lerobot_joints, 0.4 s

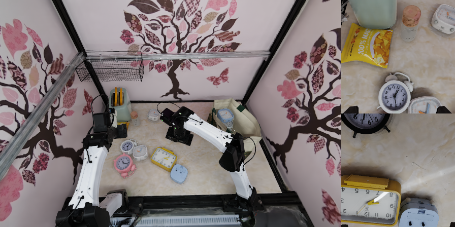R joints 50 124 123 -88 5 71, 282 7 172, 8 -3 -100, -37 -93 -1, 90. L joints 7 65 63 -45 2 2, 317 333 250, 69 4 -72, 6 -100 0, 70. Camera -116 60 891, 64 -1 -77, -2 -100 -1
{"right_j1.pos": 49.7, "right_j2.pos": 123.6, "right_j3.pos": 123.2, "right_j4.pos": -87.8, "right_j5.pos": 5.2, "right_j6.pos": 71.4, "right_grip.pos": 100, "left_j1.pos": 7.3, "left_j2.pos": 64.7, "left_j3.pos": 62.6, "left_j4.pos": -44.7, "left_j5.pos": 2.3, "left_j6.pos": 1.8, "left_grip.pos": 77}

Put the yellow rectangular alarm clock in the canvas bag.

{"right_j1.pos": 54.6, "right_j2.pos": 132.7, "right_j3.pos": 130.9, "right_j4.pos": -87.9, "right_j5.pos": 2.1, "right_j6.pos": 80.8, "right_grip.pos": 100, "left_j1.pos": 7.3, "left_j2.pos": 64.7, "left_j3.pos": 62.6, "left_j4.pos": -44.7, "left_j5.pos": 2.3, "left_j6.pos": 1.8, "left_grip.pos": 78}
